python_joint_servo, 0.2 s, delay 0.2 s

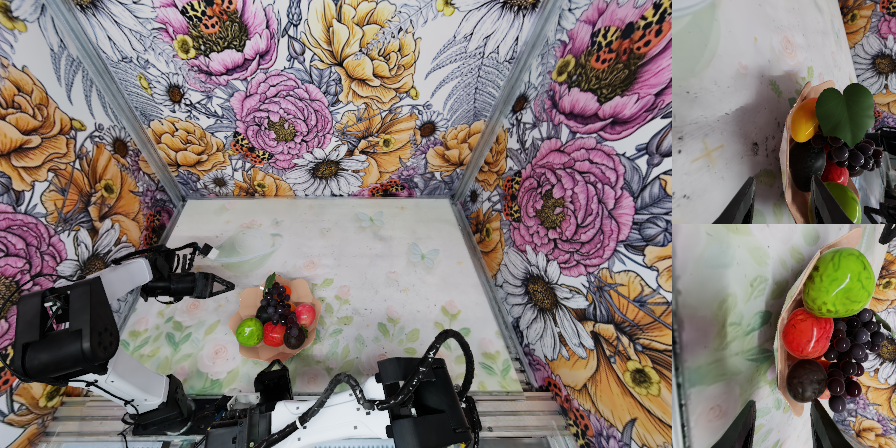R joints 96 110 77 -52 47 -6, 76 71 98, 72 15 -68, 67 13 73, 39. L joints 17 98 54 -49 58 31, 295 243 94, 21 -82 -53, -34 -57 75, 41. Camera -63 -62 797, 64 -1 -76, -1 -100 0
right.servo_j([1.680, 1.916, 1.342, -0.913, 0.827, -0.113])
right.gripper.move(0.039)
left.servo_j([0.292, 1.705, 0.940, -0.852, 1.011, 0.547])
left.gripper.move(0.041)

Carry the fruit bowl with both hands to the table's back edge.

right.servo_j([1.613, 1.976, 1.297, -0.771, 0.816, -0.197])
right.gripper.move(0.040)
left.servo_j([0.190, 1.664, 0.804, -0.578, 1.010, 0.369])
left.gripper.move(0.040)
